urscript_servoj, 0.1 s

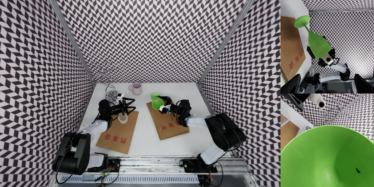R joints 19 101 39 63 -44 -53, 373 -55 181, 46 89 0, 53 -27 80, 76. L joints -6 82 34 49 64 -89, 321 118 228, 33 -94 0, -2 0 100, 93. Camera -42 66 798, 63 1 -78, 0 -100 -1
servoj([0.3239, 1.7617, 0.6760, 1.1053, -0.7711, -0.9286]) # right
rq_move(49) # right
servoj([-0.1124, 1.4318, 0.5849, 0.8626, 1.1224, -1.5507]) # left
rq_move(2) # left

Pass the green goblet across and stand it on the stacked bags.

servoj([0.3237, 1.5876, 0.5609, 1.0222, -0.5214, -0.6059]) # right
rq_move(78) # right
servoj([-0.1061, 1.4197, 0.5613, 0.8469, 1.1385, -1.5605]) # left
rq_move(0) # left
